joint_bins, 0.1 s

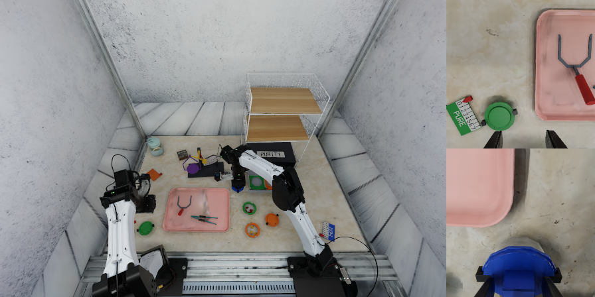R joints 39 138 123 -77 1 -52, 362 -18 43, -1 -4 -100, 100 2 -1, 42. L joints 22 59 56 -69 7 21, 197 364 157, 32 -1 -95, 0 -100 1, 37. Camera -135 56 890, 66 0 -75, -1 -100 0

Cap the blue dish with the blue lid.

128 125 134 123 128 139 225 128 128 128 128 128 128 99
